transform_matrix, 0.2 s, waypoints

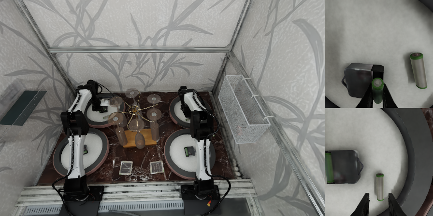R 468 -299 62, 7 -29 -95, -96 -28 1, 28. L 535 329 44, 15 -7 -99, -98 -15 -14, 14. Camera -139 -90 904, 63 -2 -78, -1 -100 1
right matrix: 0.274 -0.959 0.074 0.468 -0.915 -0.283 -0.289 -0.299 0.298 0.012 -0.955 0.062; gripper: 0.028
left matrix: 0.137 -0.980 0.148 0.535 -0.986 -0.148 -0.071 0.329 0.092 -0.136 -0.986 0.044; gripper: 0.014

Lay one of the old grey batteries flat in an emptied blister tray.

right matrix: 0.277 -0.959 0.065 0.466 -0.913 -0.284 -0.292 -0.299 0.298 0.022 -0.954 0.059; gripper: 0.029
left matrix: 0.150 -0.977 0.150 0.536 -0.985 -0.160 -0.059 0.330 0.081 -0.139 -0.987 0.043; gripper: 0.000
